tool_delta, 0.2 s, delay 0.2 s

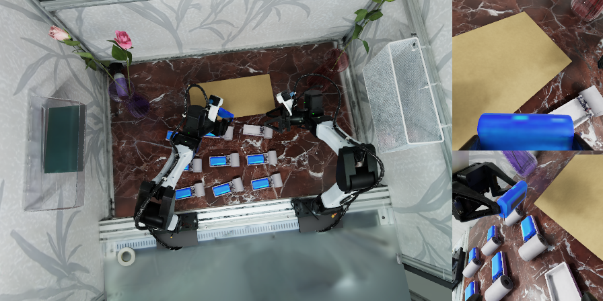R 168 979 287, -95 30 5, 25 67 70, 74. L -13 971 296, 60 59 54, 78 -32 -53, 68. Camera 1103, 0 99 16, 100 0 0

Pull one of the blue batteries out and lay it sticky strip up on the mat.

R557463513513510539501 L564524473472543523487
